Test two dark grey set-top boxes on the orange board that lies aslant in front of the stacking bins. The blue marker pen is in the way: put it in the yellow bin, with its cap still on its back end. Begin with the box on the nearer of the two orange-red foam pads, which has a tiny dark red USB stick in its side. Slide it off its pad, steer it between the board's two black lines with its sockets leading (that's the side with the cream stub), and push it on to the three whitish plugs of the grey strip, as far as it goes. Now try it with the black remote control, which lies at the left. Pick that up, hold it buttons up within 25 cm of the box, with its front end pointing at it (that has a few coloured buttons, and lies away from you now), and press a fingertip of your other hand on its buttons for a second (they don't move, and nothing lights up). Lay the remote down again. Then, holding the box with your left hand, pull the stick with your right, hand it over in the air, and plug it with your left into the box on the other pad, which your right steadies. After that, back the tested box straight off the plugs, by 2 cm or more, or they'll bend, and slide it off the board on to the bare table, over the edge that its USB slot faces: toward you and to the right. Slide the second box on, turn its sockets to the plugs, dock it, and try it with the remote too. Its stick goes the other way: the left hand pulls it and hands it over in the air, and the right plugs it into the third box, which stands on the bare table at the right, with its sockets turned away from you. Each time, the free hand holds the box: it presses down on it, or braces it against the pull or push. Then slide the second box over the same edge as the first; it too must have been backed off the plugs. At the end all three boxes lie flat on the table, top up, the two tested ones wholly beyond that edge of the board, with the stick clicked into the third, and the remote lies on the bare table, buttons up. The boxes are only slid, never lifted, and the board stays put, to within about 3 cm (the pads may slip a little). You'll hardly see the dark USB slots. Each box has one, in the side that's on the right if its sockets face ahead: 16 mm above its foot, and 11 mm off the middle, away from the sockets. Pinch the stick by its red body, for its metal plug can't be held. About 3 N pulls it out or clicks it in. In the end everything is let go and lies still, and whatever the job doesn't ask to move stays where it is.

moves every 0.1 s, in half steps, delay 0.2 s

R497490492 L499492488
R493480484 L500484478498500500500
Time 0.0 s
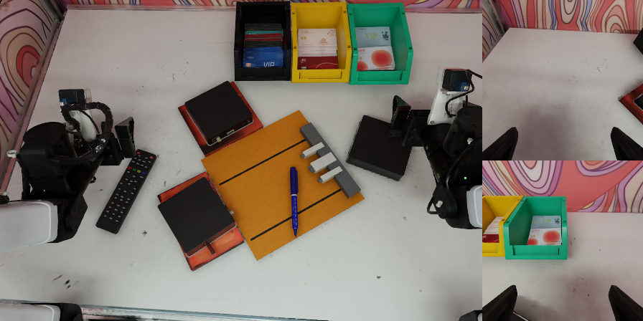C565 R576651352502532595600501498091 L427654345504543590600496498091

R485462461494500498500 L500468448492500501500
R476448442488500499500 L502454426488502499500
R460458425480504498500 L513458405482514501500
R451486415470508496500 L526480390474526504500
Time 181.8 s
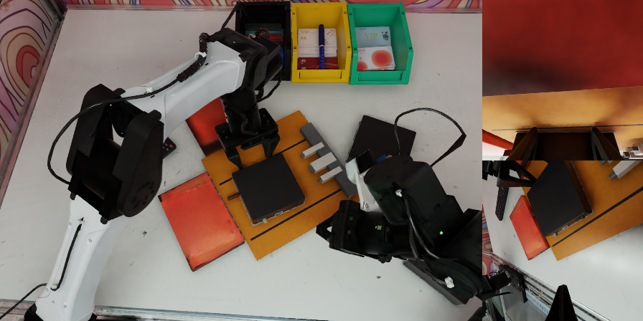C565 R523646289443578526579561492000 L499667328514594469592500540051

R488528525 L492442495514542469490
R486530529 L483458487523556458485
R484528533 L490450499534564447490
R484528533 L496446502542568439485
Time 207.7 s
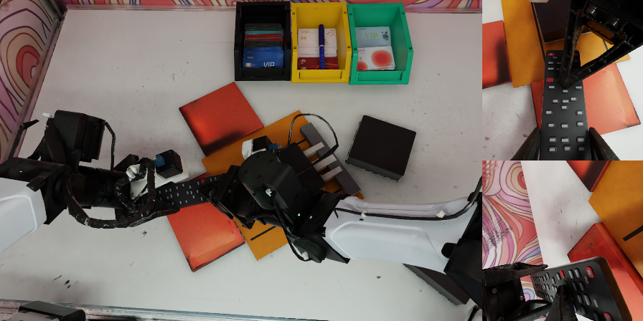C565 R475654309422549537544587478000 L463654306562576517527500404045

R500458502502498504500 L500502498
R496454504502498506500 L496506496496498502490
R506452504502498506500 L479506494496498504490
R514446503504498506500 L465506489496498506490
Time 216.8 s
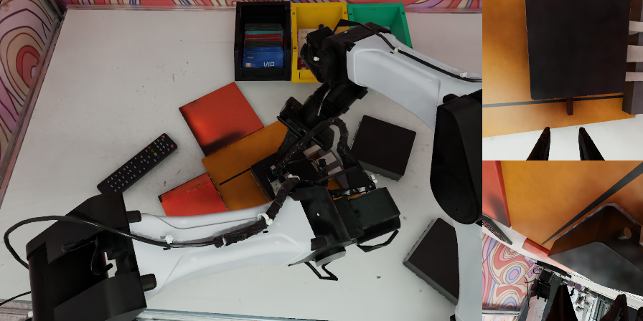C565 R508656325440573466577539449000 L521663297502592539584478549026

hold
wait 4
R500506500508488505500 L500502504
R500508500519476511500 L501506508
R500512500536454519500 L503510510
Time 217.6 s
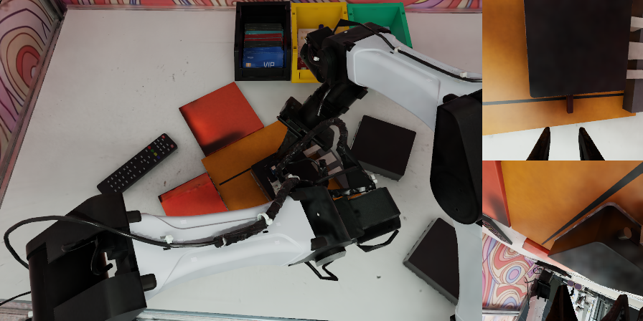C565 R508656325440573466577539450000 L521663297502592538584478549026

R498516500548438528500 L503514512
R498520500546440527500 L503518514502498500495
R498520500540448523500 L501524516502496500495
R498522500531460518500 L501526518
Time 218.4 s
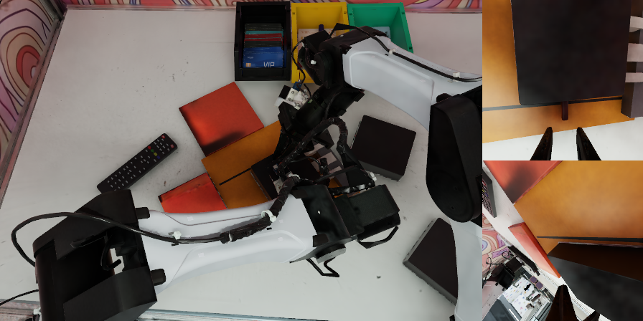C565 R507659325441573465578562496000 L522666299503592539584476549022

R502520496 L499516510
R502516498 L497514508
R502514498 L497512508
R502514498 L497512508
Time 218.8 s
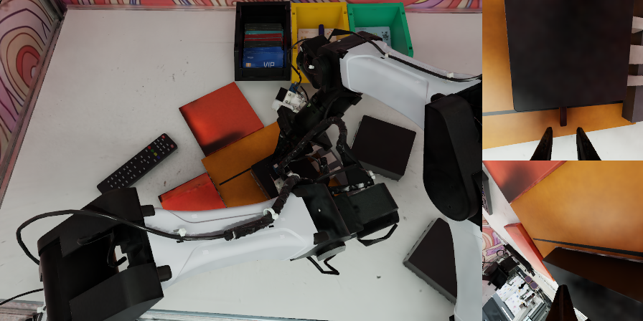C565 R507661325441573465578563499000 L523667300504592539584476549022

R502514496 L495512508
R502512496 L496510506
R502508498 L498506504
hold
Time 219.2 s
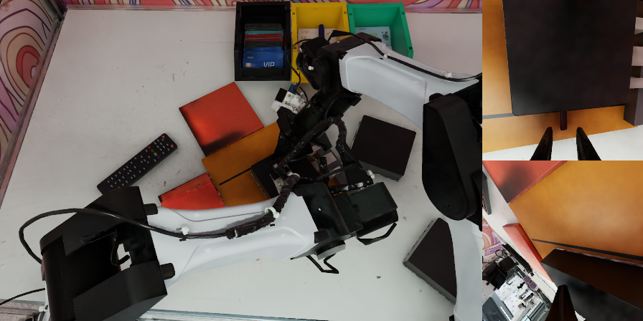C565 R507662325441573465578563500000 L522668301503592539584477550022

hold
hold
R506512500500500494500 L498500502502500500492
R508522499499500492500 L496502504502500500492
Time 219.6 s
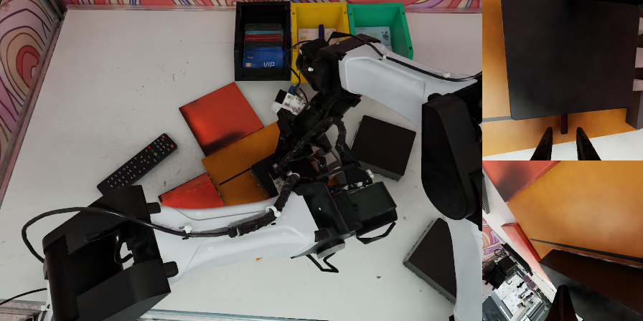C565 R507662325441572464577563500000 L522668301503592539583477550022

R508522499499500492500 L496502504502500500482
R508522499499500492500 L496500502502500502485
R508522499499500492500 L498498504502498500494
R508522499499500492500 L498498504502498500494
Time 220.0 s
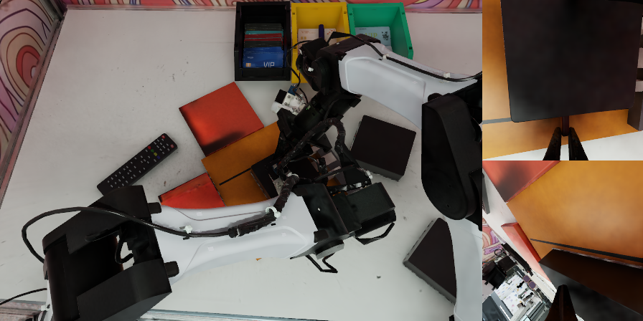C565 R507662325441572464577563500000 L522669301503592539584477550006

R508520499499500492500 L498498504502498500494
R508520499499500492500 L498498504
R508520499499500492500 L498498504
R508520499499500492500 L498498504
R508520499499500492500 L498498502
R508518499499500492500 L500498502
R508518499499500492500 L500498502
R508518499499500492500 L500498502
R508518499499500492500 L500498502
R508518499499500492500
R508518499499500492500 L498498502
R508518499499500492500
R508518499499500492500
R508518497499500492500
R538576501504496470500 L511498487496504496494
R571632505506494449500 L524500474491508493494
R583664514513492439500 L564498419470520478494
R598694519517492431500 L600496368451532464494
R591690533523492434500 L624488332440542454494
R580676550532494439500 L645478296432550447494
R577674558536494441500 L655472274426556443494
R575674567538496443500 L666466253419562438494
R575674565538496443500 L664466255419560438494
R575674565538496443500 L662466257419560438494
R575662542528494444500 L604480360453536461495
R576650520518492444500 L488488549506490500495
R551598516513496463500 L434492641527468516495
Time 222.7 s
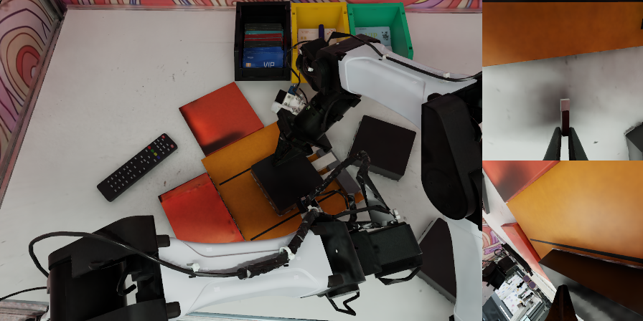C565 R507663325441572464577563500000 L538669272525596513589472536006

R525548512509498481500 L420496638532468524494
R519538507505498486500 L437498575522482522494
R514528501501500490500 L456500533511492519494
R512524501499500492500 L474502506503498512494
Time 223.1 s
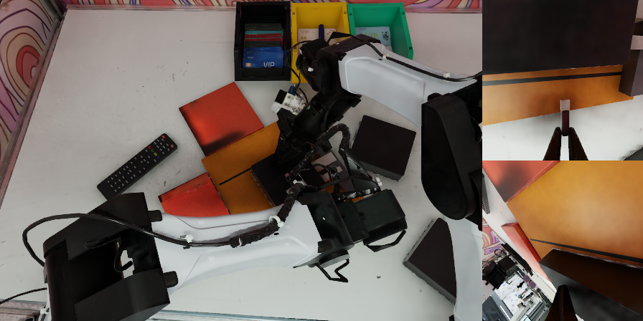C565 R507663325441572464577563500000 L528668298512593534583472549006

R510522499499500492500 L484504495497502508494
R510522501499500492500 L491506489494504504494
R510522503502500494500 L493506486492504505494
R510522503501500492500 L491508487492504505494
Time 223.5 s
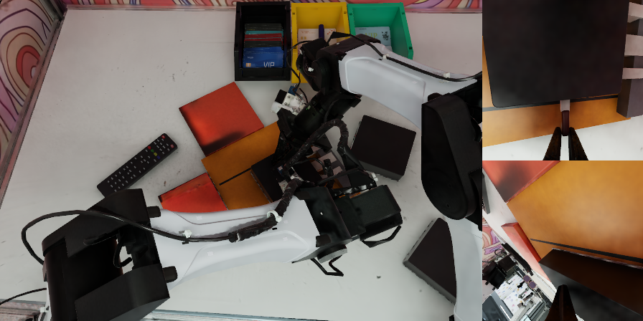C565 R507662325441572464577563500000 L526668299508592539583472549006

R510522501501500492500 L491508487492504505494
R510522503501500492500 L491508487492504505494
R510522503501500492500 L493508486492504505494
R510522503501500492500 L495506486492502505494
R510522503502500494500 L495506486492502503494
R510522501501500492500 L495506488494502502494
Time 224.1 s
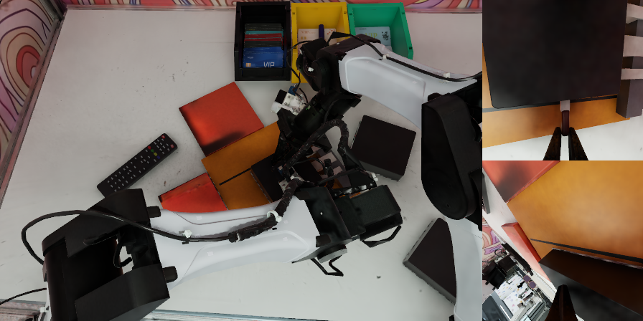C565 R507662325441572464577563500000 L526668299508592539583472548006

R510522503501500492500 L495504492
R510522503501500492500 L496502494
R510522503501500492500 L498502496
R510522503501500492500
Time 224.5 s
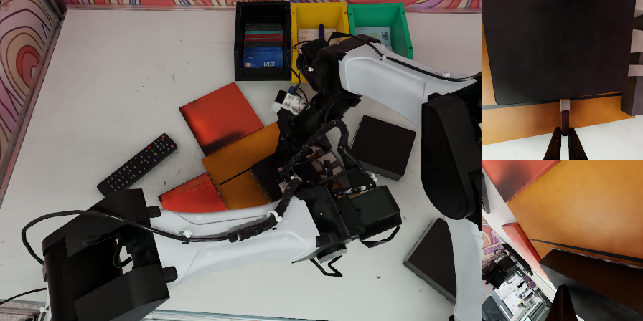C565 R507662325441572464577563500000 L525668298508593536584474548006

R510522503502500494500
R510522503501500492500
R510522501501500492500
R510522503501500492500 L506496506
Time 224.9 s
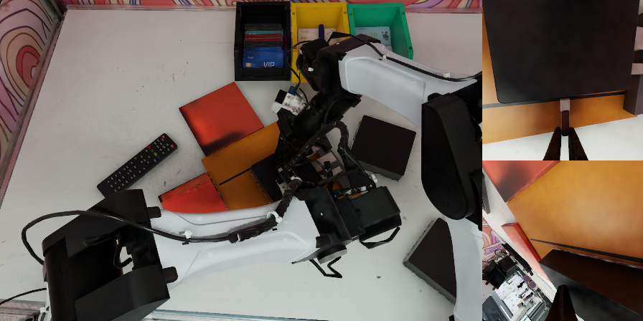C565 R507662325441572464577563500000 L524669297506593535584476548006

R510522503501500492500 L513494507504500494494
R510522503501500492500 L513494507504500494494
R506506502501500492500 L516484505505500486494
R502490500502500494500 L518474501506502475494
R528460494502506502500 L524446498513504455494
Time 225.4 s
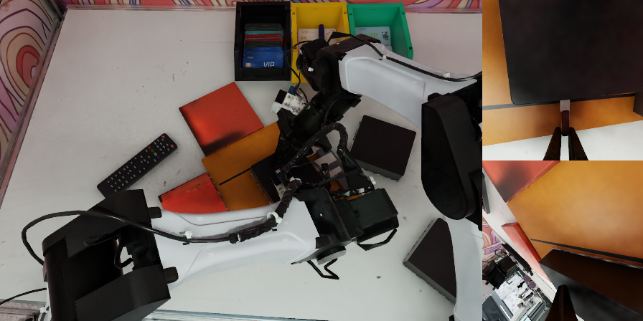C565 R507662325441572464577563500000 L524669297505594535584477548006

R551432488503512512500 L530416500517506437494
R565414489504522528514 L540390519520508418494
R564394501507530546507 L549378536523510408494
R544380523519536563509 L542384555521514408494
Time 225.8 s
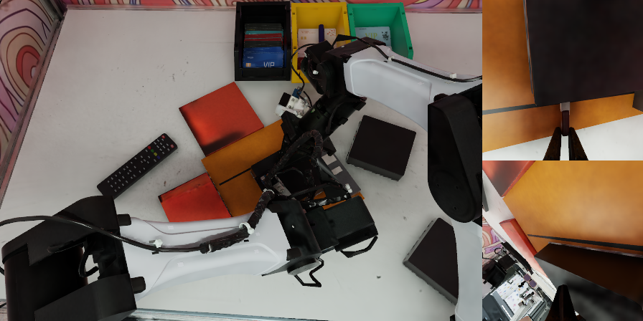C565 R513662321440571464578563495003 L520666296521589540580461546006

R524376530526538572500 L537390563521516410494
R517380533528538574511 L535388564523520410494
R515380537526540576507 L535378562525524408494
R513376545530542576511 L534368558531526405494
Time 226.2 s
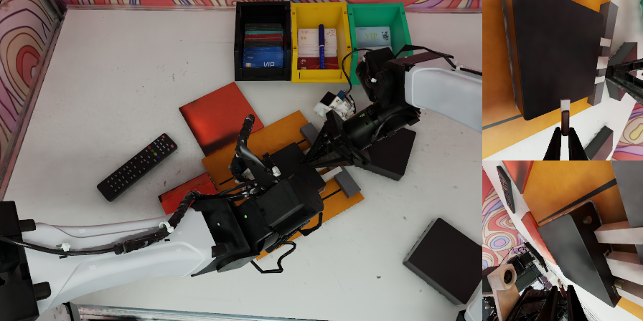C565 R522654321420556481559579483015 L517658305549574545561434543006

R514370551534542576508 L532356558535528403494
R503360544536536576509 L524358556535524407494
R495350540540528573505 L518362555536522413494
R474374530529524566500 L516382547530520423494
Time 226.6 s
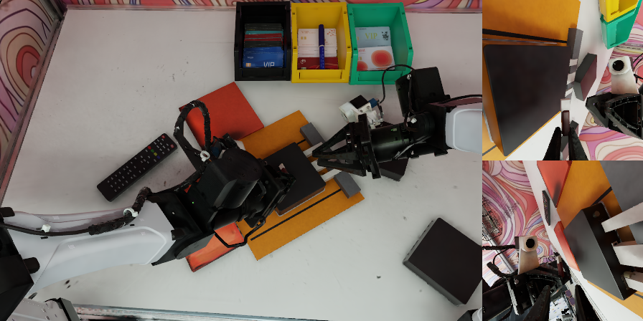C565 R525649323406534505532591475028 L514651316571550549536414536006

R459400517519524561500 L515406535525520434494
R452410508516518553500 L515414519522518446495
R448424504512516547500 L517414509521518454494
R458428501513512537500 L520418496519516462494
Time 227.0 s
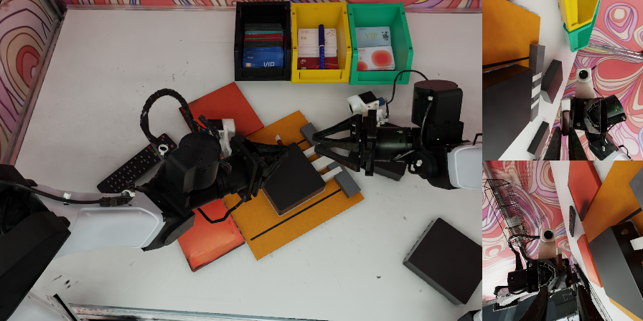C565 R523645327403517517513596475030 L512647325582529550514406531006

R474422506516510531500 L517428493518514471495
R491416515524508522500 L517440491514512477494
R499420518527506516500 L513448491515512481494
R501434512523502510500 L512454493513510483494
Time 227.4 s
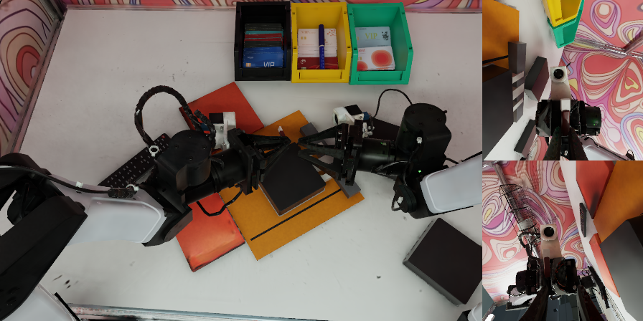C565 R517644326402507521500595470030 L513642325585520549506404528006

R501444508521500508500 L512456493513510485495
R500450506519500507500 L510460495511508487494
R500454506519500507500 L508466497509504489495
R500460504516500505500 L504474500507502491495
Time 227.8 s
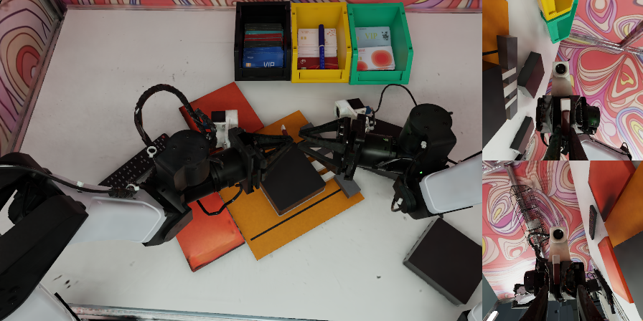C565 R517641327403504523497596472030 L514640324587516546504403526006

R502468504514500503500 L502482502506500496495
R502480504508500501500 L502488502
R500492504 L500496502
L500496502
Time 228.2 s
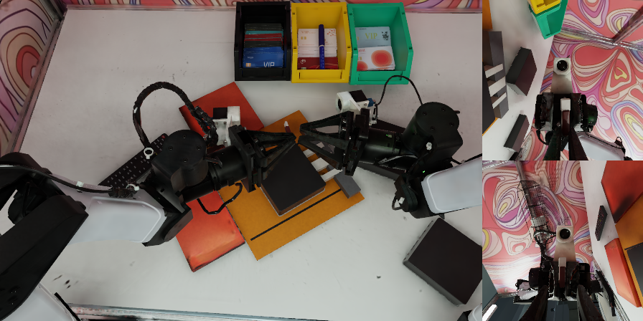C565 R517636327403500523495598480030 L515637324588511545501403523006

R500506498 L500496502
R500506498 L500496502
R500506498 L500496502
R500506498 L500496502
R500506498
R500506498 L500496502
R500506500 L500496502
R500506500
R500504500
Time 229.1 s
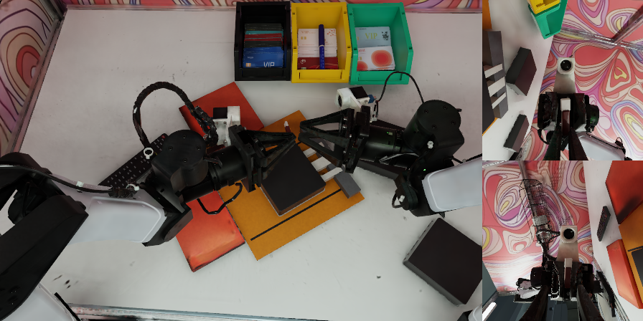C565 R517636327403500523495598480030 L515637324588511545501403523006

hold
hold
hold
hold
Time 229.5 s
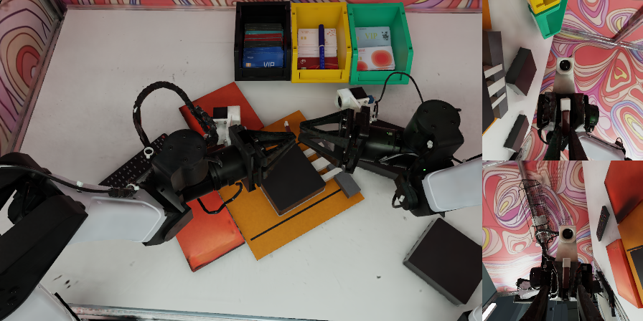C565 R517636327403500522495598480030 L515637324588511545501403523006

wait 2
R494504502498496500500
R488504507498494500500
R483504511496492500493
R477508514494490500493
R475512510492488501493
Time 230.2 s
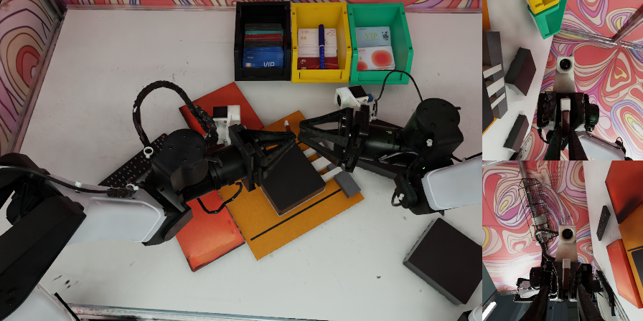C565 R517635328402500521495598480027 L515636324588511545501403523006

R477514508490488501500
R484512503490492501500
R490510501490496501500
R494510498492498501500
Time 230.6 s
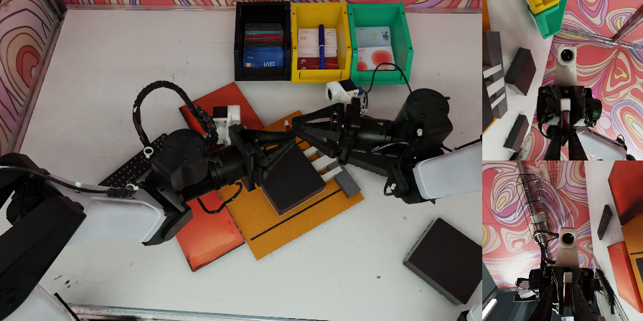C565 R514636330401499517496598479021 L515636324588511545501403523006

R494510498492498501500
R494508498494498500500
R494508498
R496506498
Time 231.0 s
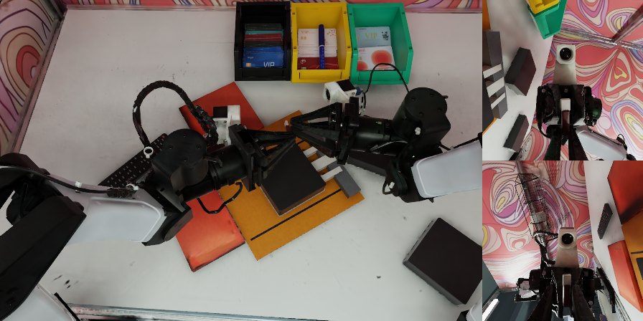C565 R514636330401500516496597478021 L515636324588511545501403523006

hold
hold
R500496502
R500496502
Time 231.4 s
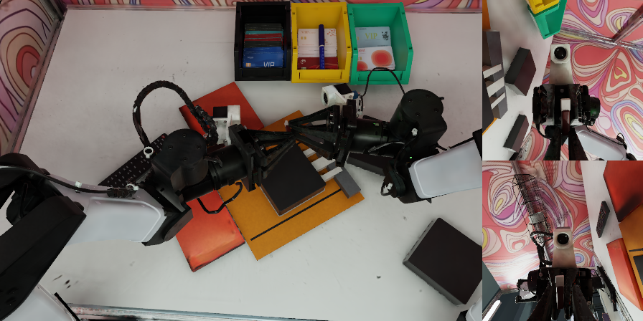C565 R513637330401500515496597475021 L515636324588511545501403523006

hold
hold
hold
hold
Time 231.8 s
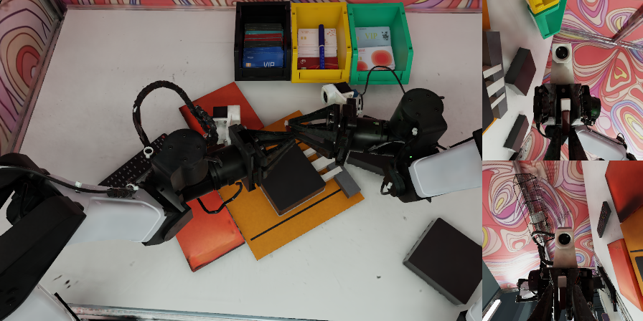C565 R513637330401500515496597476021 L515636324588511545501403523006

R500500498500500500494
R498498498500500500494
R498498498500500500492
R498498496500500500495
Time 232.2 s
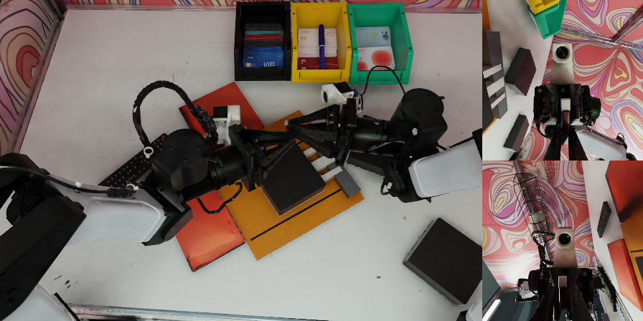C565 R513637330401500515496597476015 L515636324588511545501403523006

R500498494
R501496492
R501496492
R501496492
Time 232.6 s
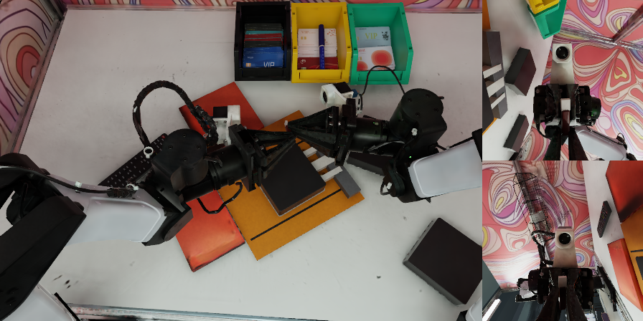C565 R513637330401500515496597476011 L515636324588511545501403523006

R501498492500500500490
R501498492500500500490
R500496494500500500495
R500496494500500500495
R500496494500500500495
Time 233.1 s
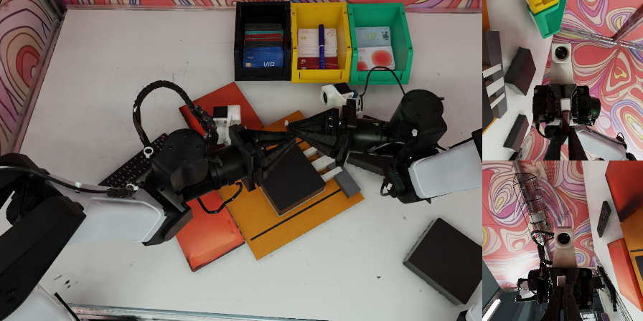C565 R513637330401500515496597476006 L515636324589511545501403523006

R500496496
R498496496
R498496498
R498496498
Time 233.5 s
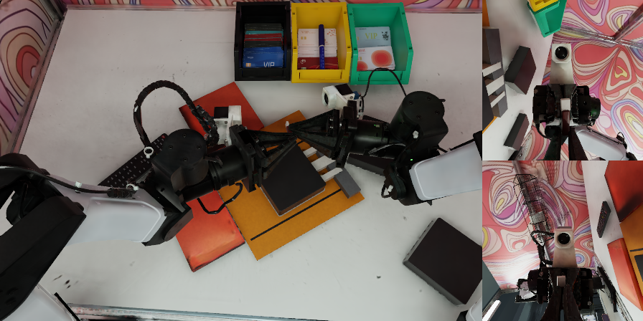C565 R513637329401500516496597476005 L515636324589511544501403523006

R498496498 L498502504
R498498498
L498502502
L498502504
L498502504
L498502502
L498502502
L498502502
L498502502
L498504502500498500514
L498502502500498500509
L498502502500500500506
R504500504 L502504496
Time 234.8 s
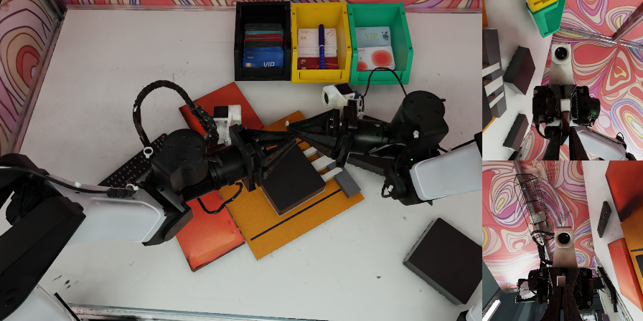C565 R513637329401500515496597476005 L515636325588511546500403522016

R504500504 L502502496
R504500504 L502502496
R504500504 L502502496
R502500504 L502502494
R502500504 L499500492
R502500504 L497498492
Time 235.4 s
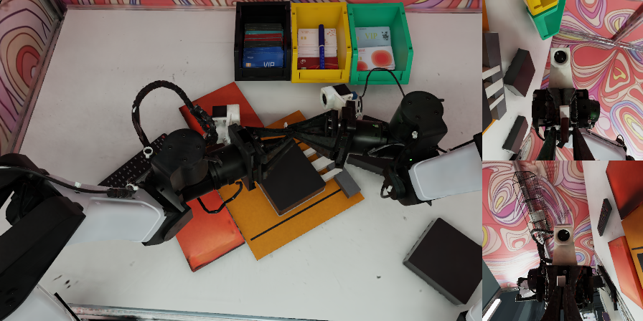C565 R513636328401500515496597476005 L515636324588511546500403522014

R502500504 L495498492
R502500504 L495498492
R502500504 L495498492
L495498492
